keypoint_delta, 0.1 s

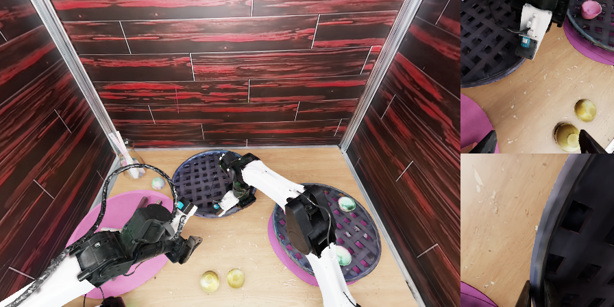R 16 726 444, -5 100 7, -56 -8 83, 14. L -132 597 274, 48 71 52, 77 -4 -64, 76. Camera 796, -2 71 70, 100 3 0

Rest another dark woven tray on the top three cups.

R501481499486498522501498499 L500500500503500497496501503
